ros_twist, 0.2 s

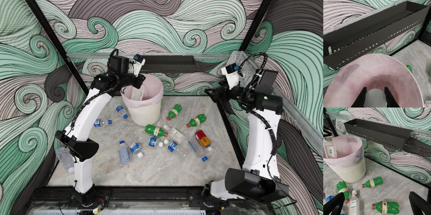R 392 -308 418, 77 53 -35, 57 -82 0, 94. L 506 45 391, 80 -40 -45, -51 -85 -15, 29. Camera -59 -63 801, 65 0 -76, 0 -100 0

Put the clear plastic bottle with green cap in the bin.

right_twist: {linear: {x: 0.000, y: 0.000, z: 0.000}, angular: {x: 0.00, y: 0.00, z: 0.00}}
right_gripper: {position: 0.094}
left_twist: {linear: {x: 0.055, y: 0.001, z: -0.123}, angular: {x: 0.00, y: 0.27, z: 0.10}}
left_gripper: {position: 0.024}
